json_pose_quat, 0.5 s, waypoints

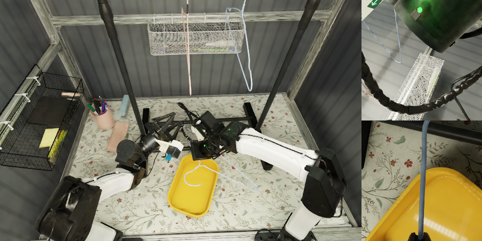R 283 3 159, 25 41 -88, 26 -90 -35, 3. L 328 69 317, 54 -76 35, 1 -41 -91, 46. Camera -133 51 871, 64 0 -77, -3 -100 -3
{"right": {"position": [0.283, 0.003, 0.159], "rotation": [0.198, -0.963, -0.105, -0.150], "gripper": 0.003}, "left": {"position": [0.328, 0.069, 0.317], "rotation": [0.157, -0.236, 0.521, -0.805], "gripper": 0.046}}

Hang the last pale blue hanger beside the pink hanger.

{"right": {"position": [0.260, -0.014, 0.166], "rotation": [0.192, -0.958, -0.167, -0.134], "gripper": 0.000}, "left": {"position": [0.313, 0.068, 0.299], "rotation": [0.120, -0.225, 0.567, -0.783], "gripper": 0.036}}
